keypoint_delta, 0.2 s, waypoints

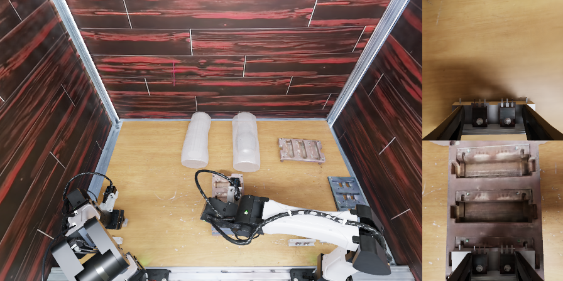R 59 735 285, -6 87 49, 100 8 -1, 44. L -378 866 312, 2 94 33, 100 -1 -5, 61. Camera 890, 0 78 63, 100 1 0

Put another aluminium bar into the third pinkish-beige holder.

R500509501544503497456496499 L500500500505500500496500501
